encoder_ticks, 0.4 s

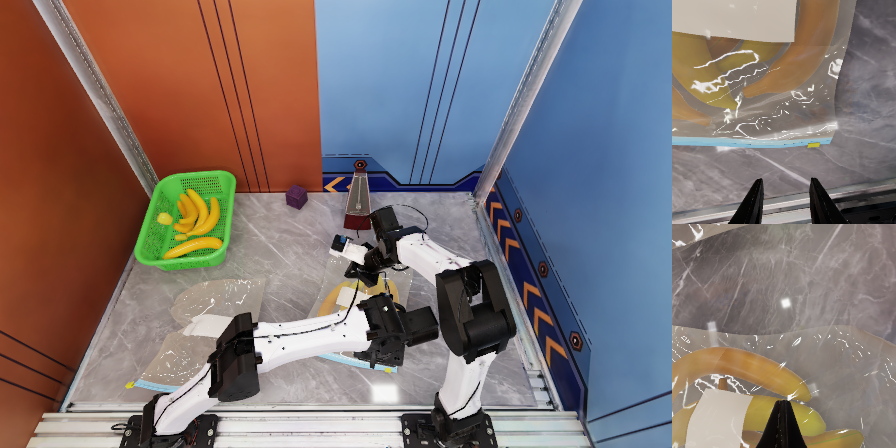R joints 18 106 73 -36 -34 -50, 355 -97 97, 11 61 -79, 96 -26 -7, 0. L joints -76 137 129 -77 -10 -63, 148 -155 97, 21 -4 -98, -21 -98 -1, 33. Camera -132 -63 880, 65 0 -76, 0 -100 0
2251,3249,2875,1633,1664,1483,0,1187,3602,3517,1169,1930,1331,33

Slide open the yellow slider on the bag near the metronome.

2293,3285,2873,1773,1649,1552,0,1168,3698,3585,1196,1926,1302,33
